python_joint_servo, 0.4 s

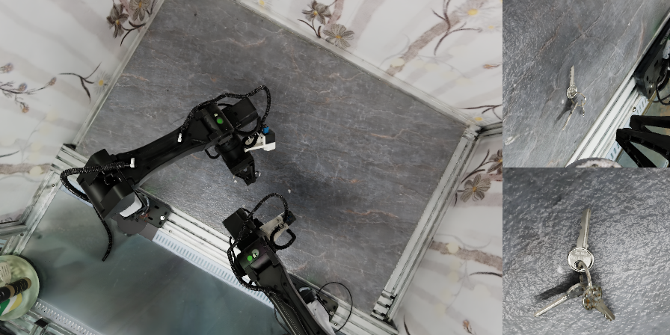R joints 66 90 63 -64 4 92, 114 -69 89, 5 -5 -100, -43 -90 3, 24. L joints -25 106 80 -64 54 0, 248 37 148, -36 -71 -61, -27 -54 79, 31. Camera 234 31 920, 5 2 -100, 48 -87 1
right.servo_j([1.152, 1.569, 1.104, -1.120, 0.072, 1.598])
right.gripper.move(0.024)
left.servo_j([-0.443, 1.859, 1.403, -1.112, 0.944, -0.007])
left.gripper.move(0.031)

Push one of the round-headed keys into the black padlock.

right.gripper.move(0.025)
left.servo_j([-0.516, 2.018, 1.439, -1.162, 0.845, -0.007])
left.gripper.move(0.019)
